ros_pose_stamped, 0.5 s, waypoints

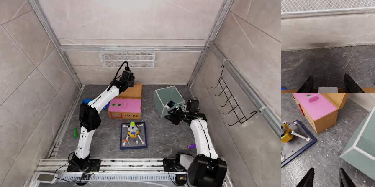R 271 -245 203, 48 60 -64, 78 -62 0, 41. L 559 41 247, 83 -5 -56, -6 -100 1, 49. Camera -131 -48 905, 65 -1 -76, 0 -100 1
right_pose: {position: {x: 0.2708, y: -0.2446, z: 0.2032}, orientation: {x: -0.816, y: -0.395, z: -0.382, w: 0.183}}
right_gripper: {position: 0.0412}
left_pose: {position: {x: 0.5593, y: 0.0412, z: 0.2475}, orientation: {x: 0.883, y: -0.024, z: 0.468, w: 0.016}}
left_gripper: {position: 0.0494}

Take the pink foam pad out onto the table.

right_pose: {position: {x: 0.2709, y: -0.2446, z: 0.2032}, orientation: {x: -0.816, y: -0.395, z: -0.382, w: 0.182}}
right_gripper: {position: 0.0399}
left_pose: {position: {x: 0.5184, y: 0.0488, z: 0.2633}, orientation: {x: 0.897, y: -0.025, z: 0.441, w: 0.013}}
left_gripper: {position: 0.0496}
